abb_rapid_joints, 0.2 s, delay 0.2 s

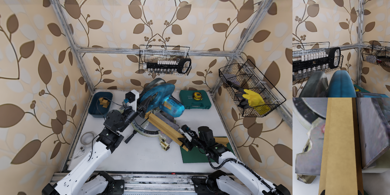R joints 20 56 27 -14 -20 -18, 246 -149 116, 52 57 -63, 74 -67 0, 30. L joints -32 62 58 18 10 -3, 298 80 460, 71 -66 26, -68 -73 0, 30. Camera -92 96 909, 65 -2 -76, -1 -100 2
T_ROB_R: MoveAbsJ [20.5,55.5,27.2,-14.1,-20.3,-18.3], vmax, fine, tool0;
T_ROB_R: g_MoveTo 29.9;
T_ROB_L: MoveAbsJ [-32.4,61.7,58.4,17.9,10.1,-2.7], vmax, fine, tool0;
T_ROB_L: g_MoveTo 30.2;

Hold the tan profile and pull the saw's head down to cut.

T_ROB_R: g_MoveTo 9.6;
T_ROB_L: MoveAbsJ [-33.9,73.9,84.7,-9.1,9.1,-0.6], vmax, fine, tool0;
T_ROB_L: g_MoveTo 19.9;
